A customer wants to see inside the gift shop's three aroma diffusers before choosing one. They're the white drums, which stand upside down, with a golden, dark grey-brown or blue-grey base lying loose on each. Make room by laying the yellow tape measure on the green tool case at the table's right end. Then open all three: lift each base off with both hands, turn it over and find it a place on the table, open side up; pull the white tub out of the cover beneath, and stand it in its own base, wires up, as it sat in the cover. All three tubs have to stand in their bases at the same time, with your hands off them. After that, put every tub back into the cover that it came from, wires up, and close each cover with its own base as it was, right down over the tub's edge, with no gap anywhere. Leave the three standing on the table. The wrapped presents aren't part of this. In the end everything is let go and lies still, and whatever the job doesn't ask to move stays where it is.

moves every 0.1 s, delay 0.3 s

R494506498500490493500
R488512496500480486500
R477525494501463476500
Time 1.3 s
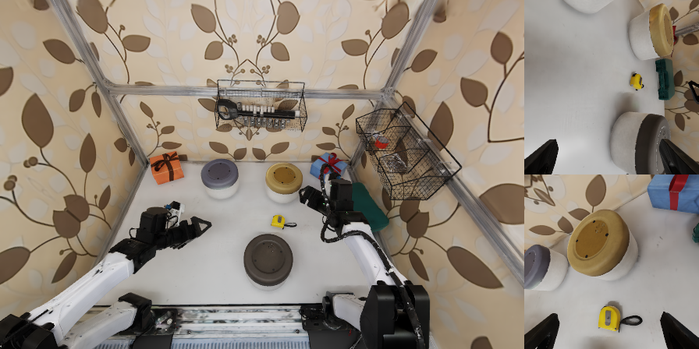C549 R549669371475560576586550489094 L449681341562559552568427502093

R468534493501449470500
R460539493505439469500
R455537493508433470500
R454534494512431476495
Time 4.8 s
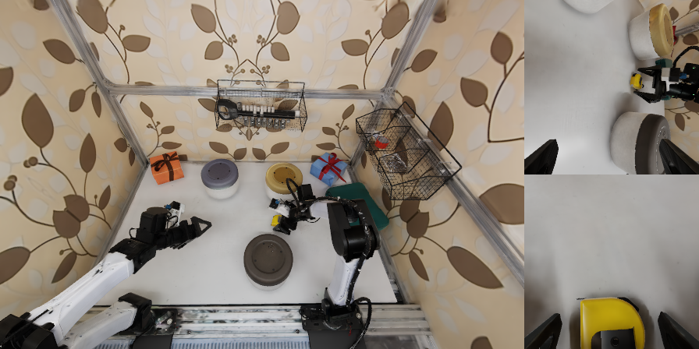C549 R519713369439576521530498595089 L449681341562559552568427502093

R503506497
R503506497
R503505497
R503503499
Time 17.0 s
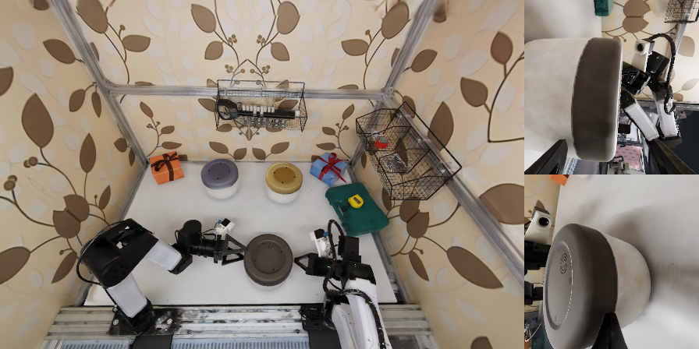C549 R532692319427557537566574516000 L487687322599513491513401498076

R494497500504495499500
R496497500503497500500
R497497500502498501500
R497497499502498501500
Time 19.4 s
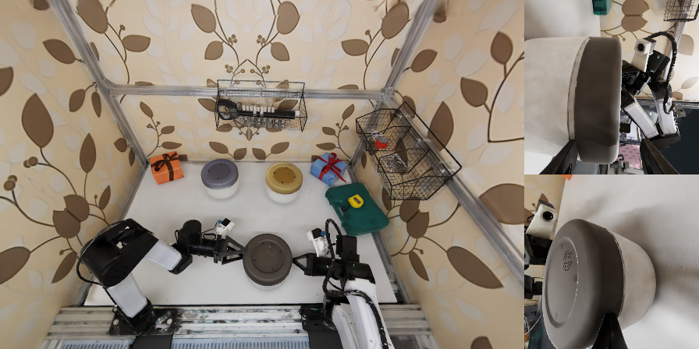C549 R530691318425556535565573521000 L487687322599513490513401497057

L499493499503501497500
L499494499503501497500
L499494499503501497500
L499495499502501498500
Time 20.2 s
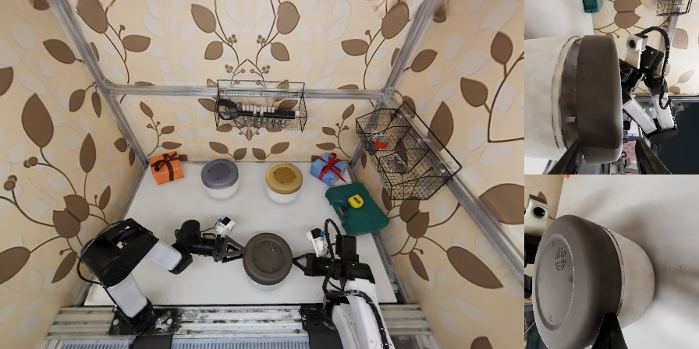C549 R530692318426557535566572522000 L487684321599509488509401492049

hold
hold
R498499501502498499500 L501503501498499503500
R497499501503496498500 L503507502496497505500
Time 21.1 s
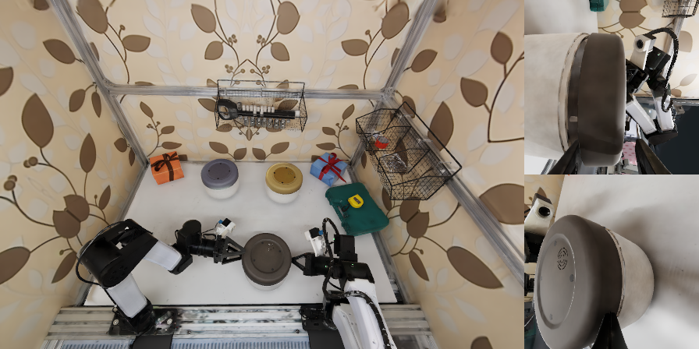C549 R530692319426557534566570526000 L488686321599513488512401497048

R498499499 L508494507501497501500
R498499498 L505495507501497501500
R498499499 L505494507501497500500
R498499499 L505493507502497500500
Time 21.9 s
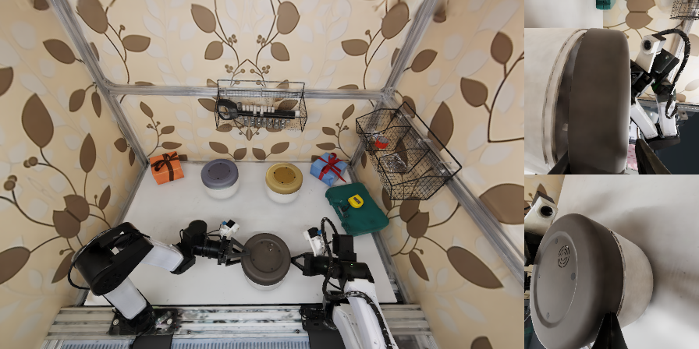C549 R529692319426558534566569528000 L491685320598516489516401500048

hold
hold
hold
hold
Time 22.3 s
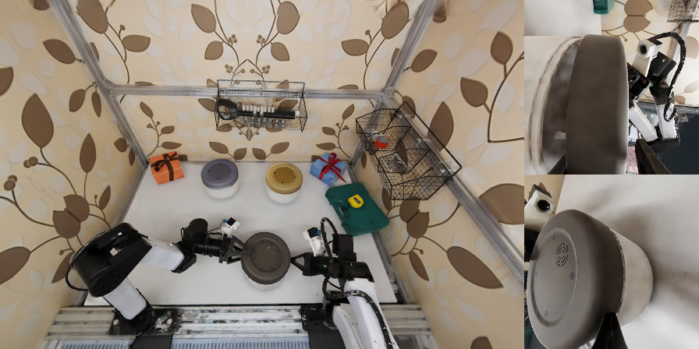C549 R529692318425558533566569528000 L492684321598516491516401499048

L500499500501500500472
L500499500501500500472
L500499500500500500485
L500500500500500500486
L500500500500500500486
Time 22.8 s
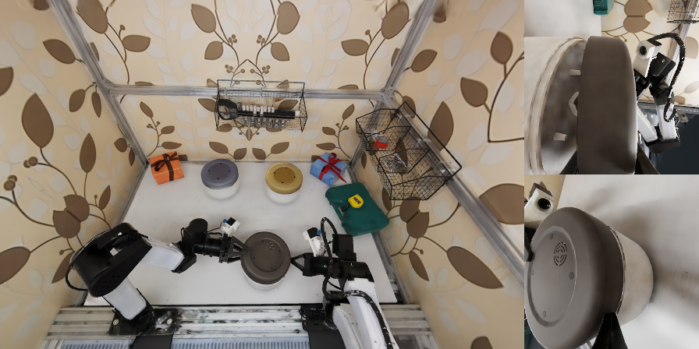C549 R529692318425557533566570529000 L492684321598516491516401498035

L500500500500500500486
R498498499 L500499499
R497497498498500500500 L499499499499500501490
R498492497 L499495498498500502490
R498488496 L499492498497500503490
R498482496498500500500 L499487498496500503490
R499479495 L499485498496500504490
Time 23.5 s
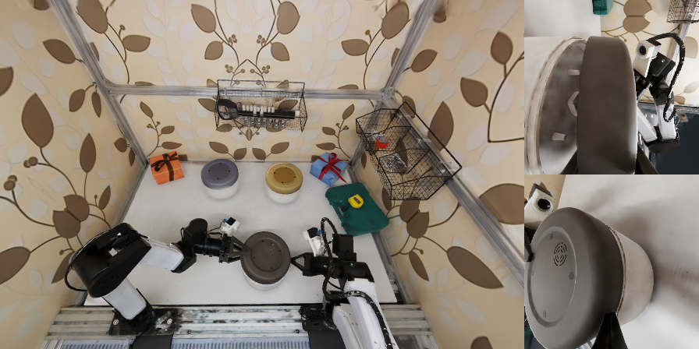C549 R529691318425557533566570528000 L492684321598516491516401498035

R498478489498496499500 L499483498495501504490
R496477483499492498500 L499481497495501504490
R511476490499497499500 L495479499499501503490
R527474499499502500500 L491476501502500503490
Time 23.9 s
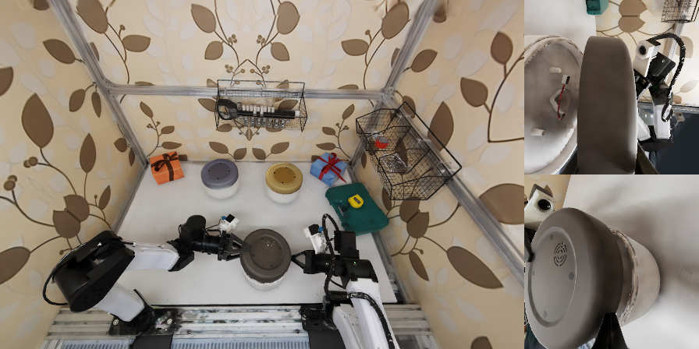C549 R528684318425557533566570528000 L492677321598516491516401498035

R525485501498503500500 L492480509520498501490
R512499493497499499500 L493483514537496500490
R497508484497494498500 L494487520554495500490
R498508487498497497500 L493487523565495501490
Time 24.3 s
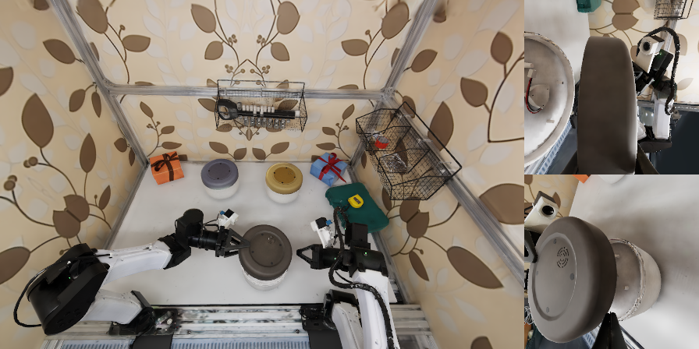C549 R534673320425556536566570528000 L491668320598516490516401495035

R500509491497498497500 L493484525571495503490
R501509493497499497500 L492482526574495505490
R501510495496500497500 L491483527574495507490
R502509496496501497500 L491486527574494509490
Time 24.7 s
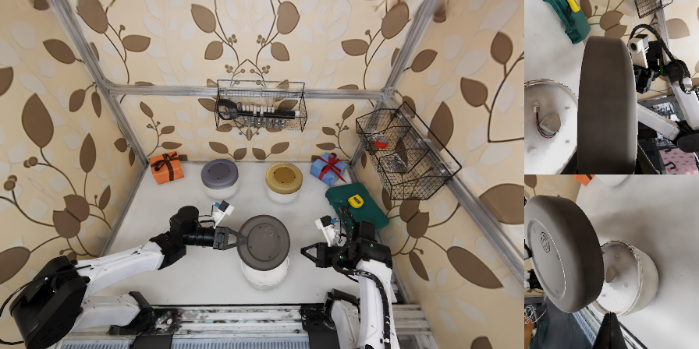C549 R535672319424555535564570531000 L490663324598519502517415451035

R502509497497501498500 L490489528574494512490
R502506498497501498500 L489490529574493515490
R501505507493504493514 L488491528574493517490
R500504517488506487507 L487493528574493519490
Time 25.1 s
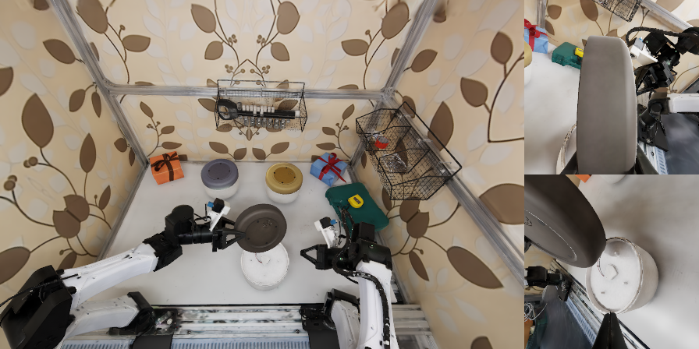C549 R535673317424556533565569531000 L487659330596519519524467409035

R494496533487502478510 L486497528573492521490
R492486551487499470500 L485502528572491524490
R493480568490497468513 L485505530571490527490
R496482576493497468508 L486507532570489528490
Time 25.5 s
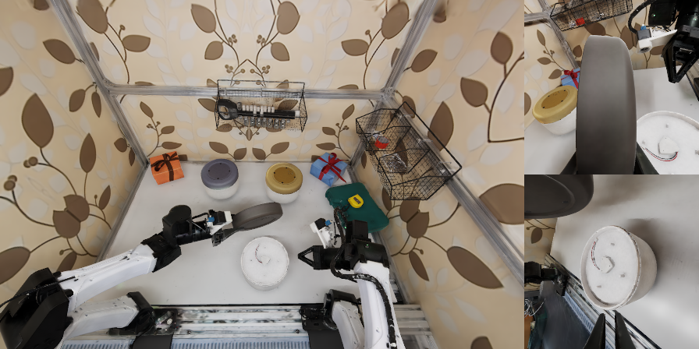C549 R533676316428565525570567526009 L485657337592517535527536411035

R499485577497498471510 L488513535566488531490
R500484573499498474506 L488517536564487532490
R497485570501498477509 L496519541554488530490
R495488569501498478506 L503519546546489527490
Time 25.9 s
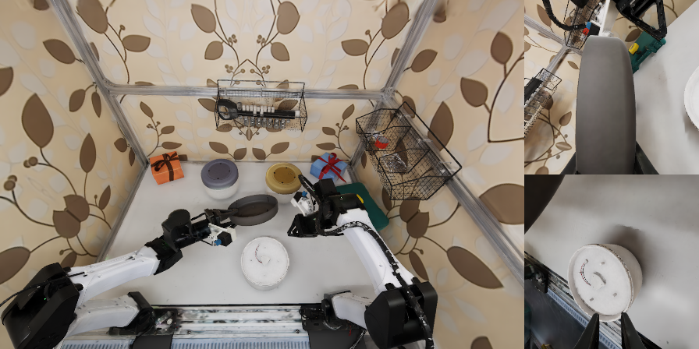C549 R527671336450586508584547526021 L482660344585513551514588455035

R492490563501499482507 L506514540531492519490
R490491558502499485500 L508504533520495510490
R493494541502500491500 L504489521514497502490
R494495529503500495500 L501485513510498498490
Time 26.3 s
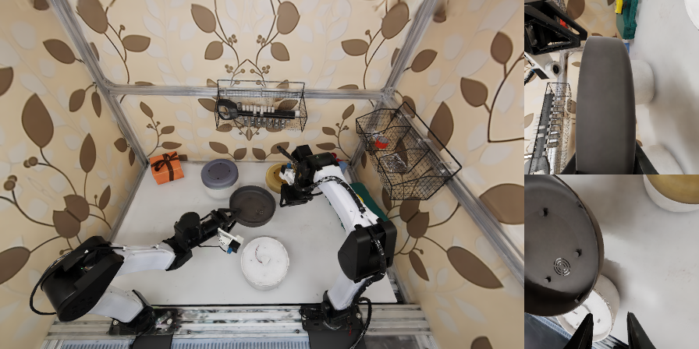C549 R522666362469595508591527531032 L483673354577516562482598497035

R498498512501501497500 L498488508507498498490
R499499506 L498492507505499498490
R499500503 L498493506504499498490
R499501504 L498494506503499498490
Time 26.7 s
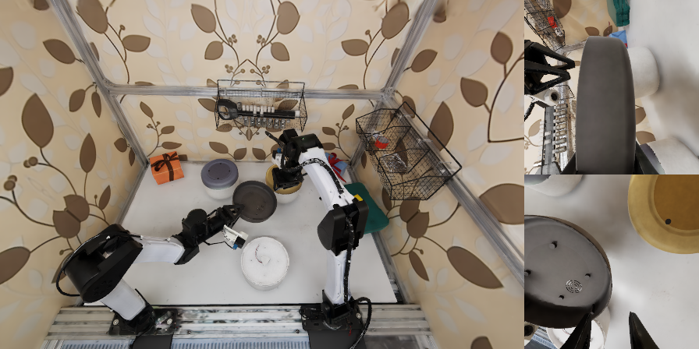C549 R519663376477597511593519533035 L484674359575514565475597508035

R498501505 L498495506502499498490
R498500505 L500496504
R498500505 L500498502
R499501504
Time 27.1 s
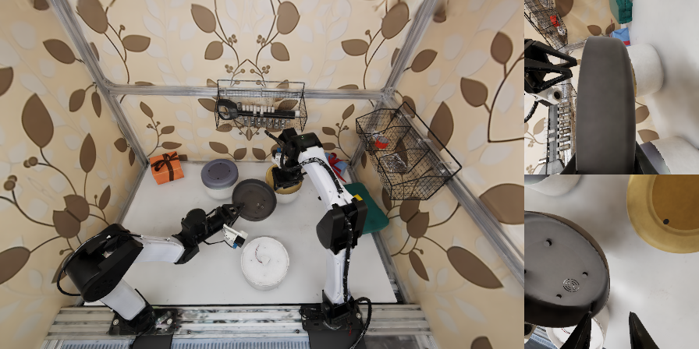C549 R519663376478597511593518533035 L484673360574512566475596510035

R500501502
hold
L501502499
hold
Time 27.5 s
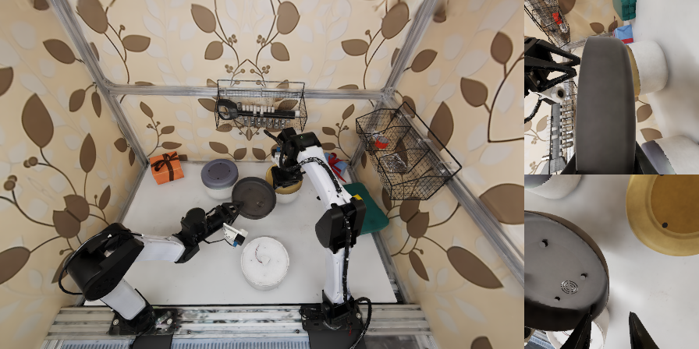C549 R519663377478597511593517532035 L484672361574510567476597511035

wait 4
R498503503501500500500
R497506506502501500500
R494514507503501499500
R490520507503501499500
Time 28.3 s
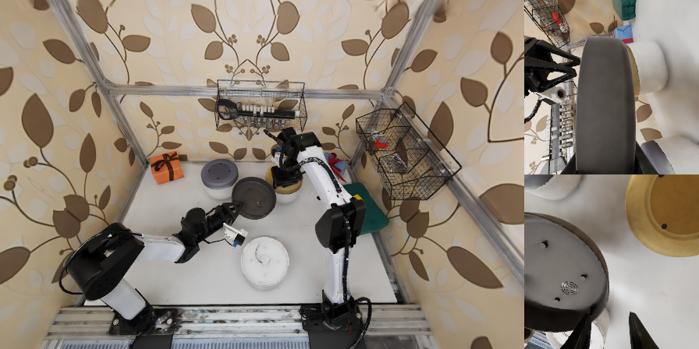C549 R519663377478597512593517532035 L484672361574510567476597511035

R490521506
R490516506503500500500
R494511506503500500495
R496510504503500500495
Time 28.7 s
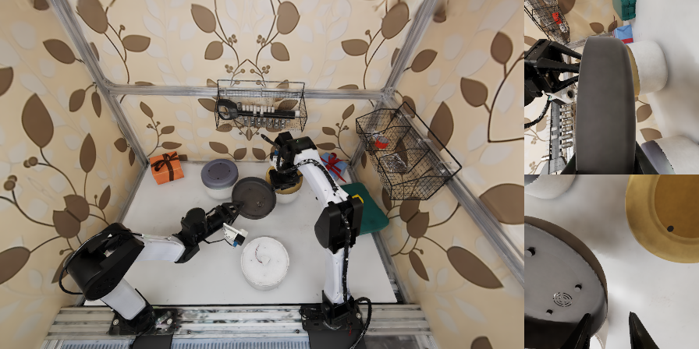C549 R517670378480597511594516532035 L484672361574510567476597511035

R497509501501500500493
R499506498500500500495
hold
R499498499
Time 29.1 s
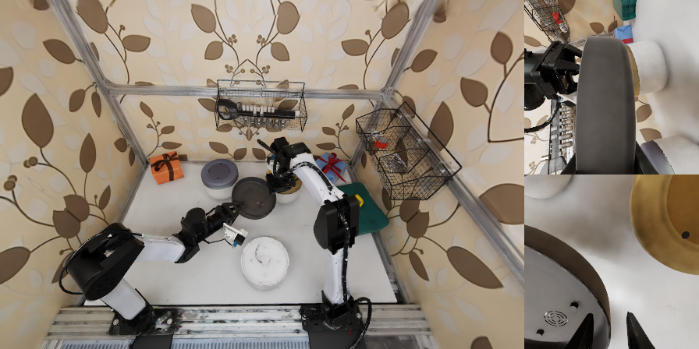C549 R515676379481597511594515532030 L484672361574510567477597511035

R499497498
R500497498
R500496498
R500496498
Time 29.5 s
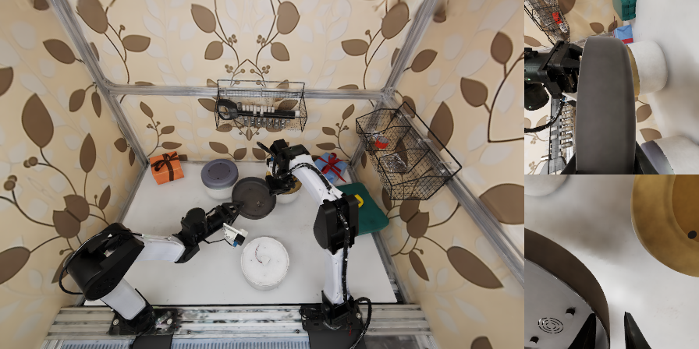C549 R515677379481598511594515532026 L484672361574510567477597511035

R500496498
R500496498
R500495499
R500494500
R500494500
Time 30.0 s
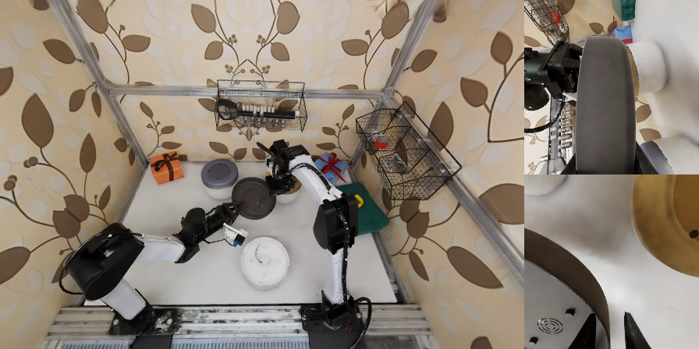C549 R515678379481598511594515532026 L484672361574511566476597511035

R500496500
R500498500
hold
hold
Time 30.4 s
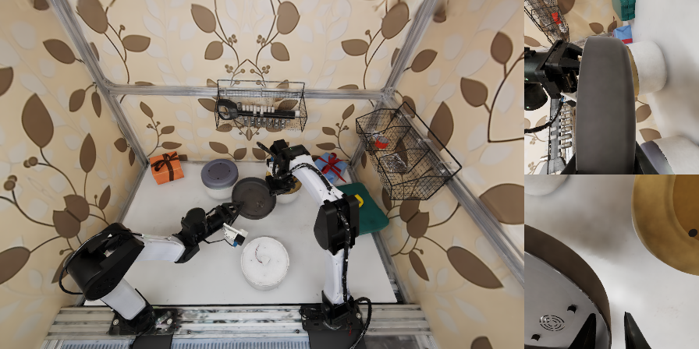C549 R515677379481597511594515532026 L484672361574511566476597511035

hold
R500500500500500500474
R500500500500500500474
R500500500500500500491
hold
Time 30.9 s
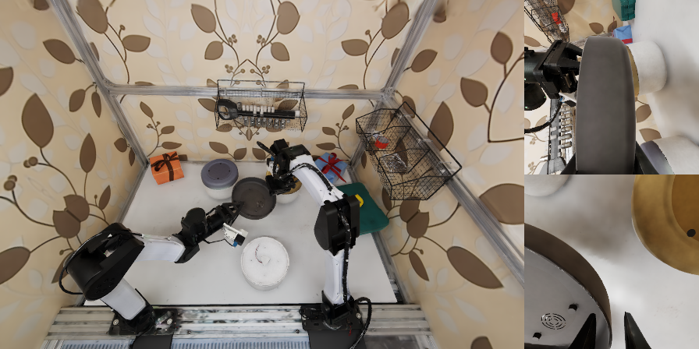C549 R515677379481597512594515532018 L484672361574511566476597511035

hold
hold
L500500500500500500532
L500500500500500500532
L499501500500500500522
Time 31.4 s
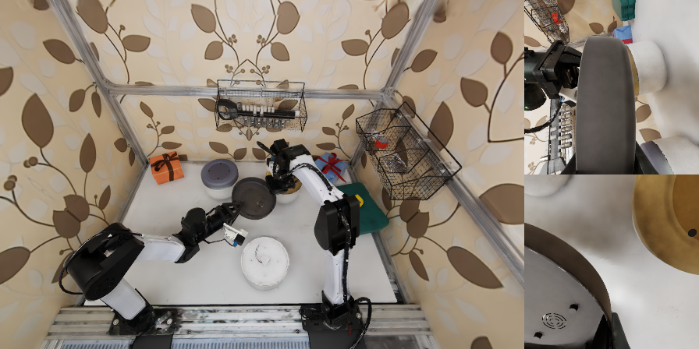C549 R515677378480597512593515532003 L484672361574511566476597511035

L499505499
R498500499 L499507499
R498500500 L499508499
R498500500 L490508490498500502500
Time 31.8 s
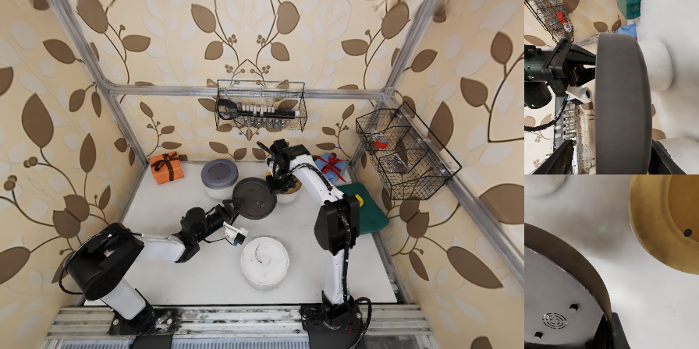C549 R515677379482598512594514532003 L484670361574508567478597513065

R498500500 L482508482497501502500
R498500500 L472506473497501502500
R498500500 L467499471
R499509500499500498498 L470496476500499501500
R499519501498499494498 L476500481
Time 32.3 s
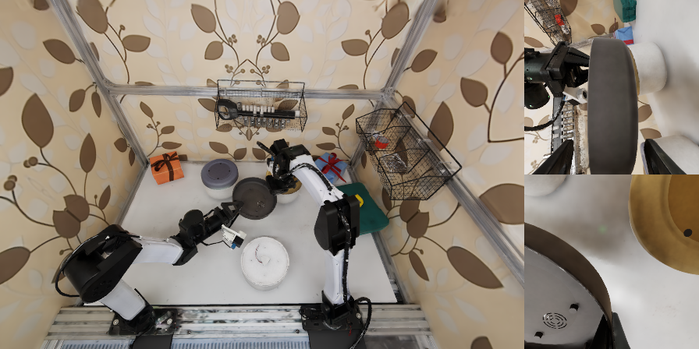C549 R515677379482598512594514532003 L482672358575510566477597511065

R490540505494496486498 L485506489
R482559510491494479498 L491510494498499503500
R479569514492494481498 L494512497498499503500
R482566513495495486498 L495511497498499503500
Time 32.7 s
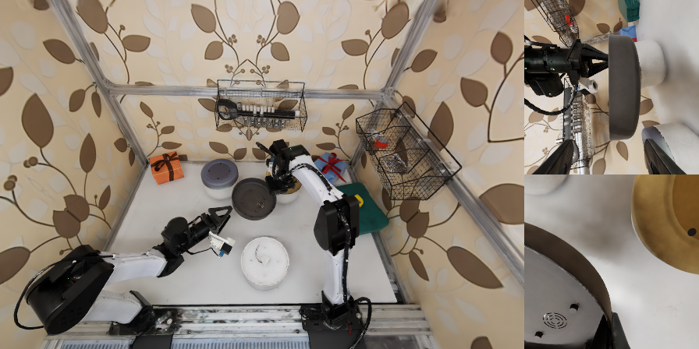C549 R514678378483598511594513533003 L474667351574507566479597513065

R495553508499499491498 L495510498498500502500
R501544511502501496498 L496510498498500502500
R506537507502502497498 L496508498
R508532502499501496498 L498505499
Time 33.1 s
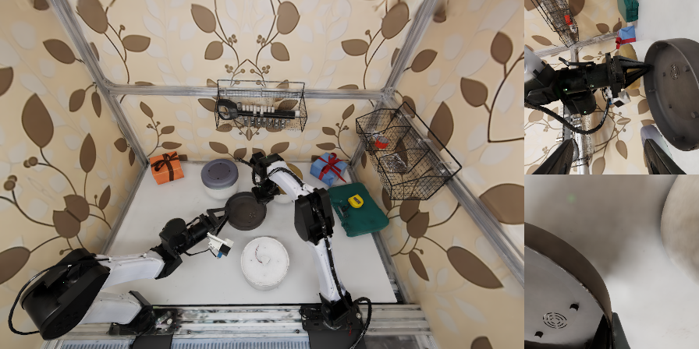C549 R505698380497600501591503541003 L473668350574508566479597513065

R508524501499501496498 L499502499
R508519502499501496498
R509517501498501496498
R509515500498501496498
